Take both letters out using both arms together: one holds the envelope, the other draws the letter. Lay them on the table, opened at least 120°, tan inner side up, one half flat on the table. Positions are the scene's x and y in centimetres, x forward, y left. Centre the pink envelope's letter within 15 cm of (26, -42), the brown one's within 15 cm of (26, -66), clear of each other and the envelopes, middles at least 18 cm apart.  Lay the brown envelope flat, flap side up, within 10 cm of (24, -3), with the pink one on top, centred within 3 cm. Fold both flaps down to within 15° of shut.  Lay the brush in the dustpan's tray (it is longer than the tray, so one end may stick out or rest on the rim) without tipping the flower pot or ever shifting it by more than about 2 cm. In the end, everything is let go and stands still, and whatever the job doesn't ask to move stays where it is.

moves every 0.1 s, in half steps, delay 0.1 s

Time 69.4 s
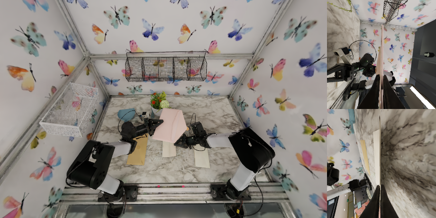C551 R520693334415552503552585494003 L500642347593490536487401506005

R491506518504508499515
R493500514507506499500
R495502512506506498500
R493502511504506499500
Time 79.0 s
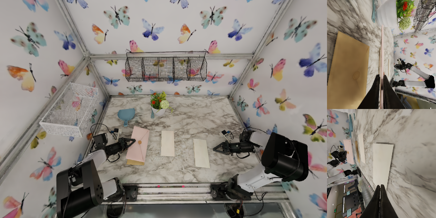C551 R582688323420559514559580500000 L456677334577536553542409500005

R496508470481498505500
R491504471482498507500
R487502472482498507500
R488500473484498509500
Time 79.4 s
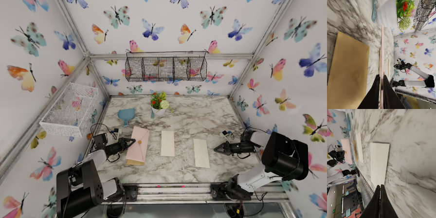C551 R583689323421560514561579500000 L456677334577536553542409500005

R488500473482500510500
R488500473482500510500
R488500476484500509500
R490500482488500505500
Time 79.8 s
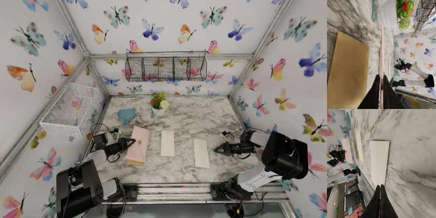C551 R583690321420559512559580497000 L456677334577536553542409500005

R493498488493500504500
R495500491
R496502493
R496502495
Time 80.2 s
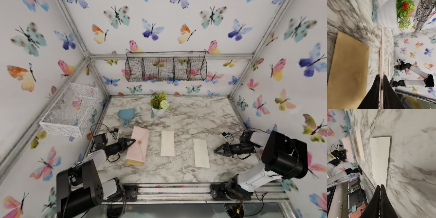C551 R582689320419558510558581494000 L456677334577536553542409500005

R497502497
hold
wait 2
L478520505500502500496
L455540509500506500496
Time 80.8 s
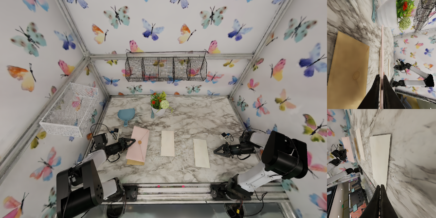C551 R582689319419558509558582494000 L455677334577536554542409500005

L460538505500508500496
L476538494503514500496
L491536484506516500496
L500544484503512497496
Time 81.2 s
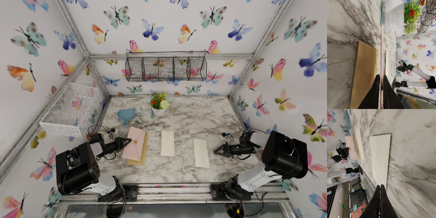C551 R582689319419558509558582494000 L447685337577537552543410501005

L504546483503508497496
L516522482506508510522
L516510479502504527522
L518510477501504541528
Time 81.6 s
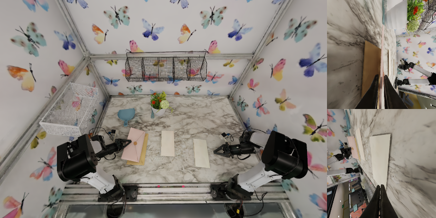C551 R582689319419558509558582493000 L446689337578537551544410498017

L520508483501502548512
L515518487498500551517
L514528486496496551511
L491530489495494541507
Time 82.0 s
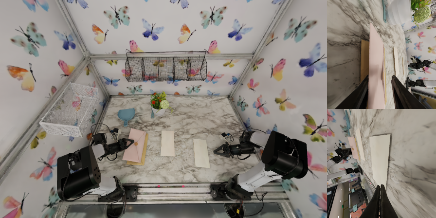C551 R582689319419558509558581493000 L449688336569551551563423492045

L471528490493494529500
L455530493493494519500
L452526493494498515500
L458512494495502504500
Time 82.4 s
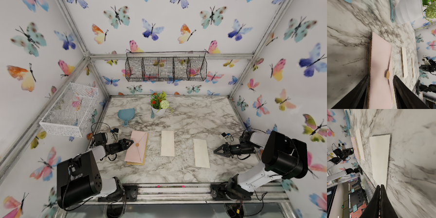C551 R582689319419558509558581494000 L445690336560560553573432495049

L464498491495506494500
L475478489495506475500
L490460485494508458500
L538462473495510463500
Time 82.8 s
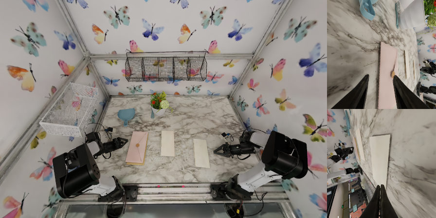C551 R582689319419558509558581494000 L436689338560560554572430497049

L581468466495510473500
L600476460496510483500
L601476465497504487500
L590478477497498490500
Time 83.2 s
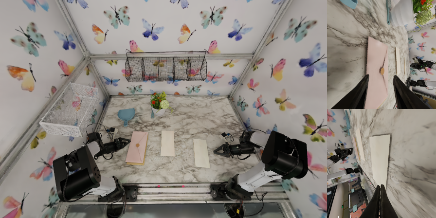C551 R582689319419558509558581494000 L445685335568554550564423495049

L580484480496496493500
L578486484495496494500
L573488488495492497500
L568494487493492498500
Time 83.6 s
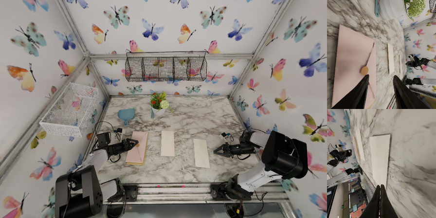C551 R582689319419558509558581494000 L459681332571551549561421492049

L569502492492492499500
L568510497490494501500
L564516498490496501500
L565516500491494502494
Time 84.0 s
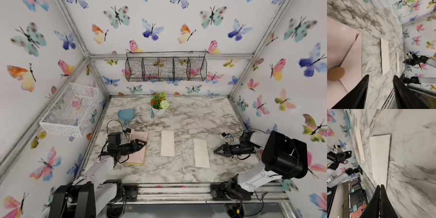C551 R582689319419558509558581494000 L472679329574551544560421492049

L568516503491494502495
L564516501491496502500
L562516503491496502500
L568512506494496502500
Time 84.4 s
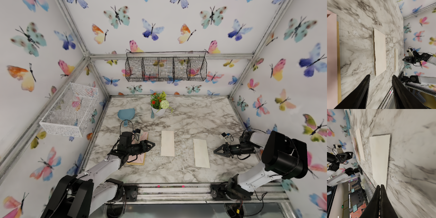C551 R582689319419558509558581494000 L485681327575554538560421494044

L566504510498496501500
L573496515500498500494
L575492518502498499494
L569492517
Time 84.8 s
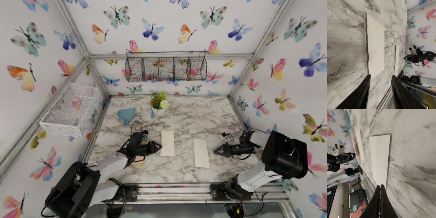C551 R582689319419558509558581494000 L496684326576557532561421496040

L576494512502500499500
L577496511500500497500
L574496511499500498500
L575496508499500498494
